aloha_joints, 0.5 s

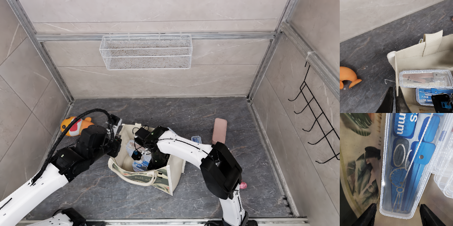R joints 52 112 90 -69 -4 -21, 215 -11 90, -7 3 -100, 95 -29 -8, 63. L joints -33 59 52 -30 -13 0, 294 153 235, 76 -24 -61, -39 -91 -13, 3. Camera -130 -61 886, 65 0 -76, 0 -100 -1
[-0.575, 1.038, 0.912, -0.531, -0.222, -0.001, 0.03, 0.900, 1.956, 1.563, -1.201, -0.071, -0.375, 0.68]

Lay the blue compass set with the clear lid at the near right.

[-0.575, 1.038, 0.912, -0.531, -0.222, -0.001, 0.00, 0.896, 1.965, 1.524, -1.159, -0.080, -0.370, 0.67]
